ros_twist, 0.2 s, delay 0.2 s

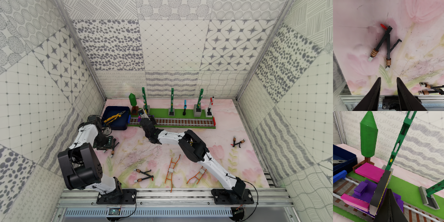R 489 181 89, 96 18 -22, 25 -91 33, 0. L 241 394 87, 5 -3 -100, 8 -100 3, 34. Camera -135 44 878, 64 0 -76, 0 -100 0

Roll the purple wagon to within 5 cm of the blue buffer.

right_twist: {linear: {x: -0.003, y: 0.002, z: -0.008}, angular: {x: -0.03, y: -0.02, z: -0.02}}
right_gripper: {position: 0.000}
left_twist: {linear: {x: 0.000, y: 0.000, z: 0.000}, angular: {x: 0.00, y: 0.00, z: 0.00}}
left_gripper: {position: 0.033}
